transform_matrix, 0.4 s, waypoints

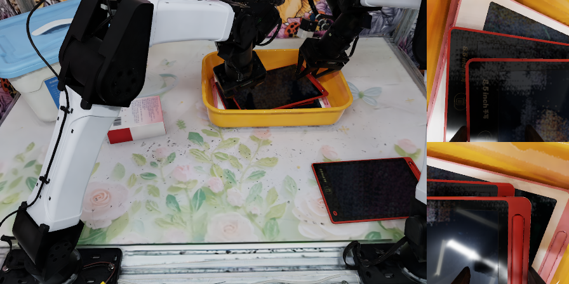R 460 -202 66, 17 34 -93, 30 -91 -28, 50. L 404 -30 66, 38 -12 -92, 31 -92 24, 51. Camera -196 42 547, 67 0 -75, -1 -100 -1
right matrix: 0.939 0.302 0.167 0.460 0.232 -0.912 0.339 -0.202 0.255 -0.279 -0.926 0.066; gripper: 0.050
left matrix: 0.874 0.307 0.376 0.404 0.373 -0.920 -0.117 -0.030 0.310 0.243 -0.919 0.066; gripper: 0.051

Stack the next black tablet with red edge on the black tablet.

right matrix: 0.931 0.337 0.140 0.455 0.249 -0.866 0.435 -0.176 0.267 -0.370 -0.890 0.136
left matrix: 0.862 0.252 0.440 0.417 0.387 -0.887 -0.251 -0.060 0.327 0.387 -0.862 0.153; gripper: 0.050
